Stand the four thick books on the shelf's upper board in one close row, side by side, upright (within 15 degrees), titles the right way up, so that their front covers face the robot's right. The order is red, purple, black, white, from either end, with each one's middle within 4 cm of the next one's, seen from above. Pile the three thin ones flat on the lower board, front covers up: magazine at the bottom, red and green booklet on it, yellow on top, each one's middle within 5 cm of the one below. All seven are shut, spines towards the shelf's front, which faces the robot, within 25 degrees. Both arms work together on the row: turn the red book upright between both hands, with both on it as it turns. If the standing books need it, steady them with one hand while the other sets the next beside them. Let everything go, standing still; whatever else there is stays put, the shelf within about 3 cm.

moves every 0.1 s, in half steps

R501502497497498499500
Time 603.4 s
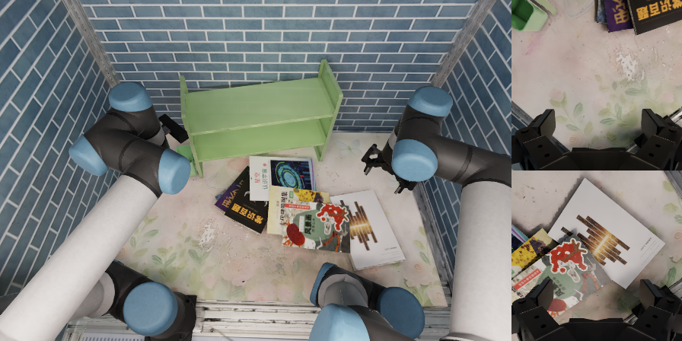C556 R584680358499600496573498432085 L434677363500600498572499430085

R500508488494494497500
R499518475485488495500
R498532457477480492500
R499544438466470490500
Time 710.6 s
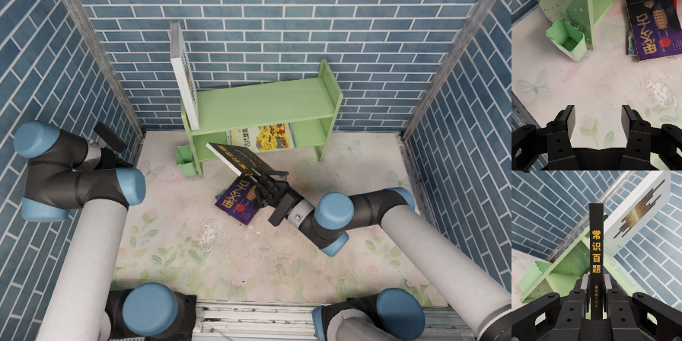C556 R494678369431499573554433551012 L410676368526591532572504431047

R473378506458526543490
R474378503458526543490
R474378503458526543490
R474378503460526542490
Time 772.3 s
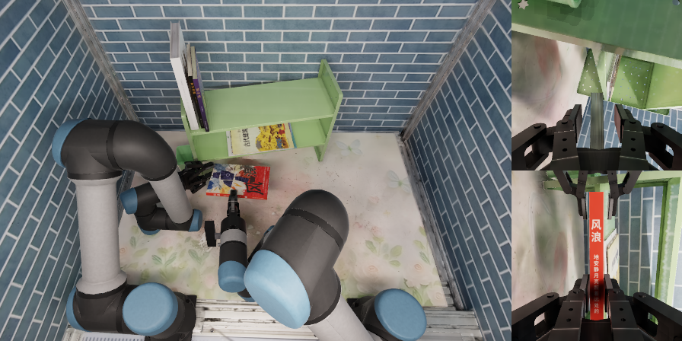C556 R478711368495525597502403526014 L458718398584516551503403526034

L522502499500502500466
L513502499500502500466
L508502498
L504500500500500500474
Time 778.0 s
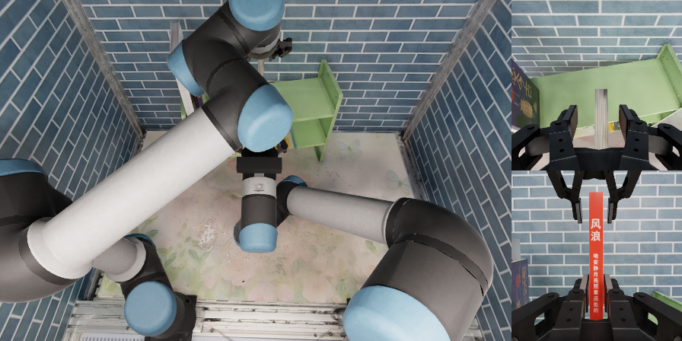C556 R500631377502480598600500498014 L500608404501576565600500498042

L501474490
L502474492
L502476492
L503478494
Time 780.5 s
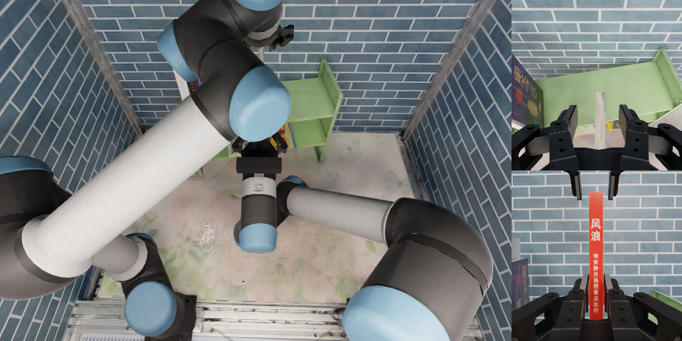C556 R500631377502480598600500498014 L500599401502576565600500498042

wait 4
R480506521502498499490
R426526573499490498490
R362556640498478497490
R309592696495468496490
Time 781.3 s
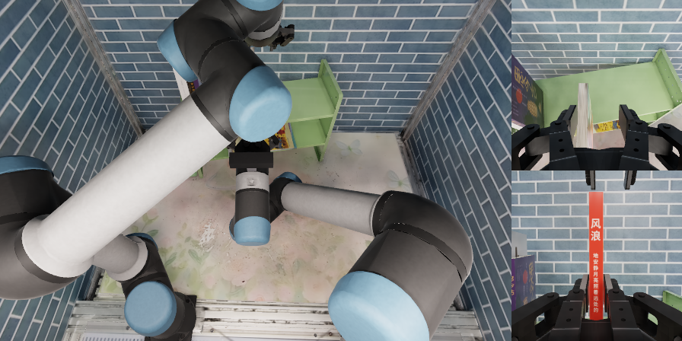C556 R492634384498481598600499502013 L500599401502576565600500498042

R337582670496472498490
R339602676495472499490
R372592643495478499490
R410570605496484500490
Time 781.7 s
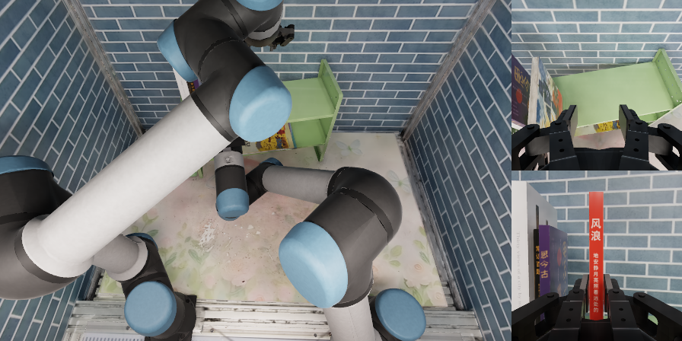C556 R472645405487483598599498513014 L500599401502576565600500498042

R442544568497490499490
R469524539500494500490
R484510521
R493502511
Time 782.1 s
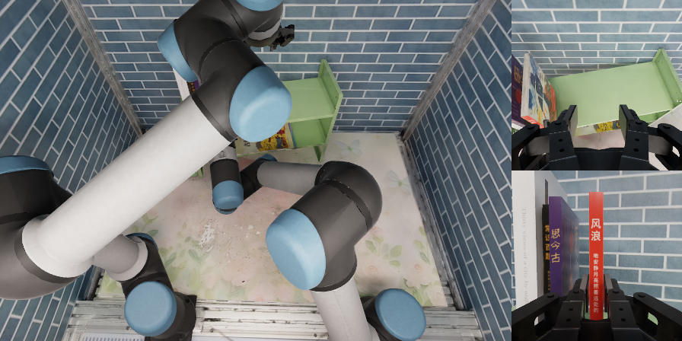C556 R467650411483484597599498516014 L500599401502576565600500498042

R497498506
R499496503
R500496500
hold
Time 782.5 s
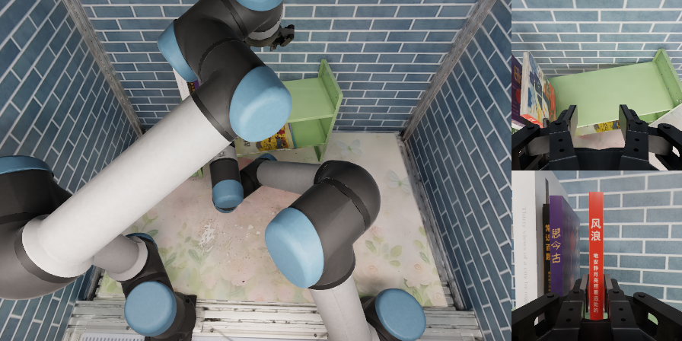C556 R467650411483483597599498517014 L500599401502576565600500498042

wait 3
R493508500
R484518500
R479522500
R481526499
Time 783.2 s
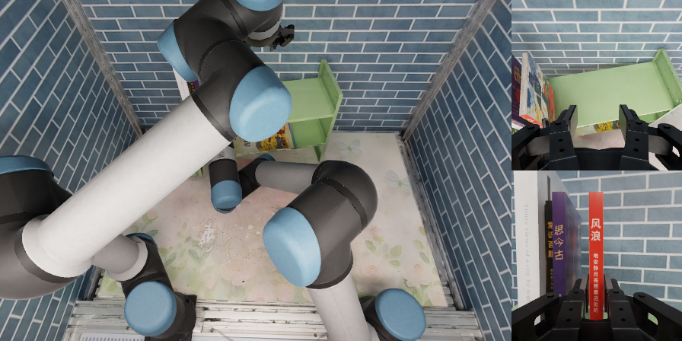C556 R466651411483483597599498517014 L500599401502576565600500498042

R486524499
R490518499
R495512499
R497508499499500503514
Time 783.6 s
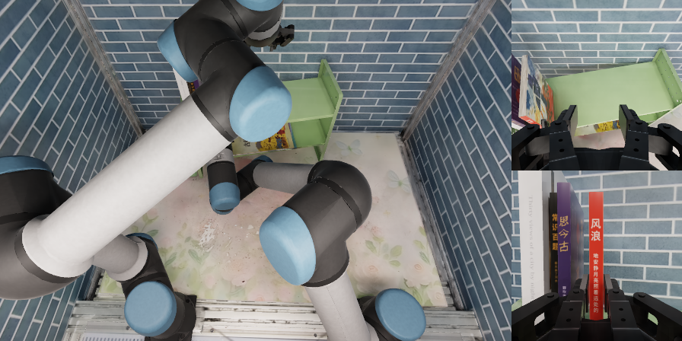C556 R465653411483483597599498517014 L500599401502576565600500498042

R500508500
R502506499498500501508
R504506500500500500508
R505504501500500500508
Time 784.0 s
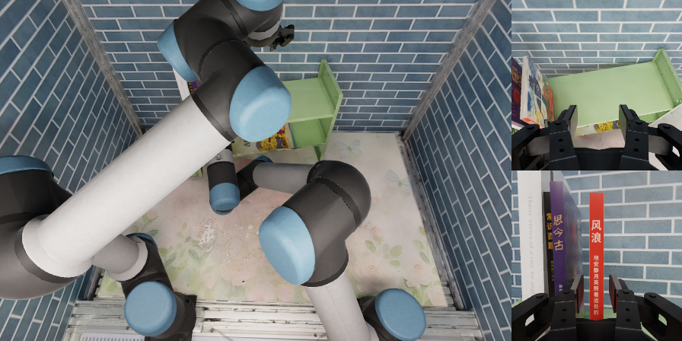C556 R465653411484483597599499517025 L500599401502576565600500498042

R507504500
R508502491
R509498483499500498505
R509494476
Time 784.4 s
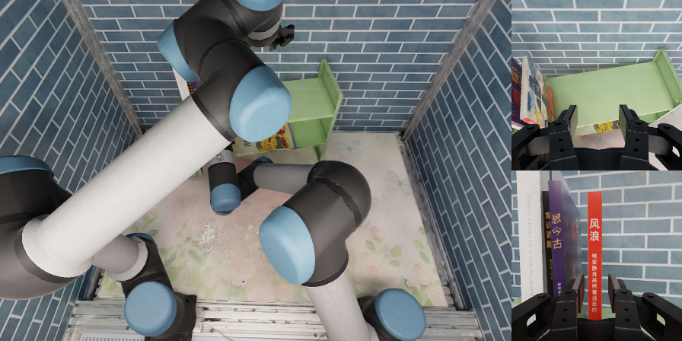C556 R465654411483483597599499517025 L500599401502576565600500498042

R509488472
R508486470
R508486470
R508486470
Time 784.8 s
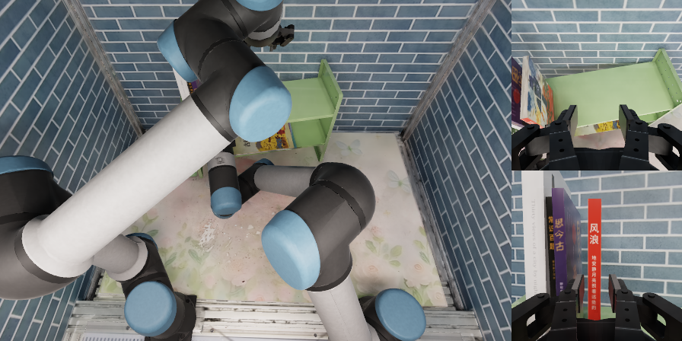C556 R466653408483483597599499517026 L500599401502576565600500498042

R507486473
R507486475
R508486477
R506486478
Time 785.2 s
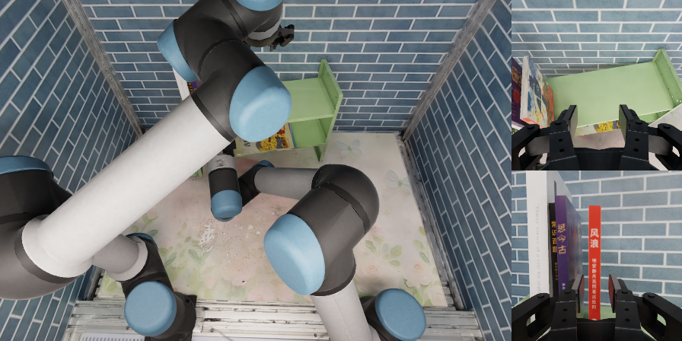C556 R466652405483483597599499517026 L500599401502576565600500498042

R507488480
R505488481
R506490483
R504490484
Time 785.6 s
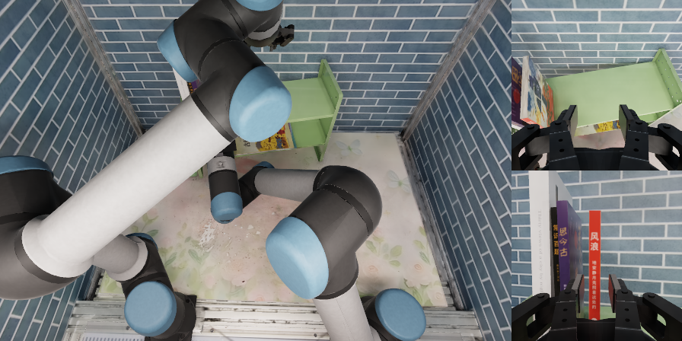C556 R467651403483483597599499517026 L500599401502576565600500498042

R505490485
R505490485
R506490487
R505490488
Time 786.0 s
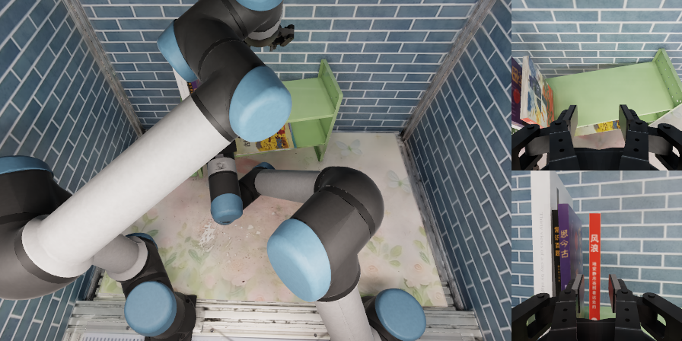C556 R467651402483483597599499517026 L500599401502576565600500498042

R505492488
R505492488
R505492488
R505492488
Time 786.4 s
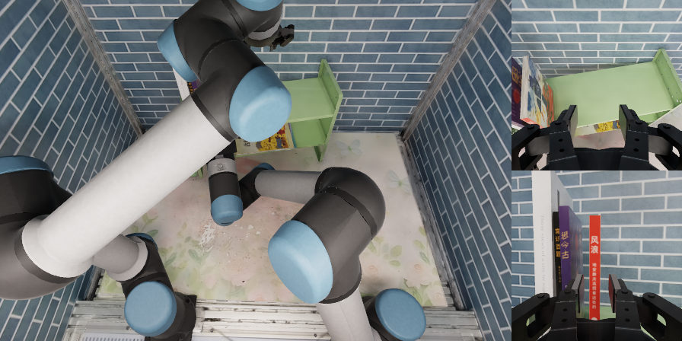C556 R467650401483483597599499517026 L500599401502576565600500498042

R505492488
R505492488
R505492488
R506492490
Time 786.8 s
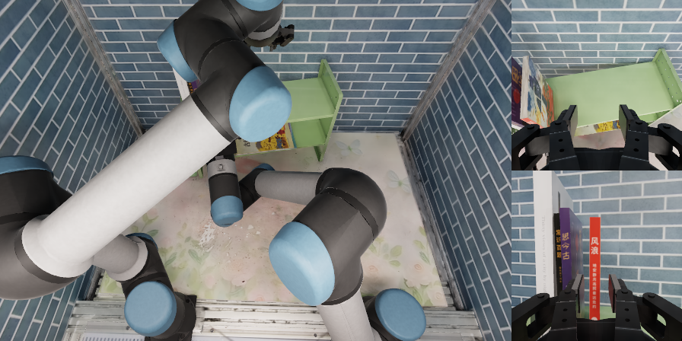C556 R467650400483483597599499517026 L500599401502576565600500498042

R505492493
R503494494
R504494495
R504494495
R502496496
R502496496
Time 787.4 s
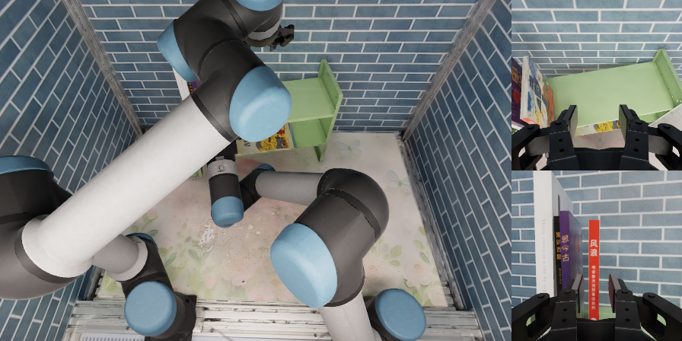C556 R468649399483483597599499517026 L500599401502576565600500498042

hold
hold
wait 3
R495502512
R493504520
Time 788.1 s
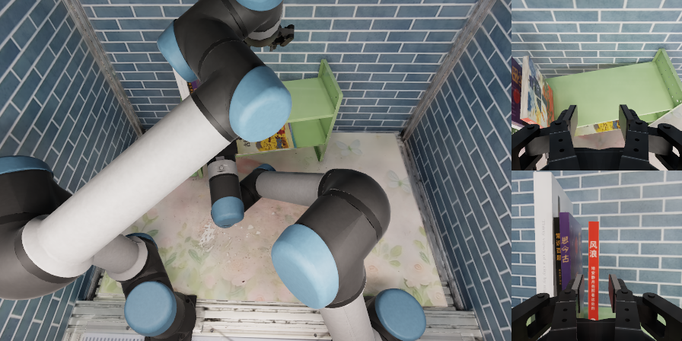C556 R468649399483483597599499517026 L500599401502576565600500498042

R492504523
R492506530499502503500
R491506533
R490508534
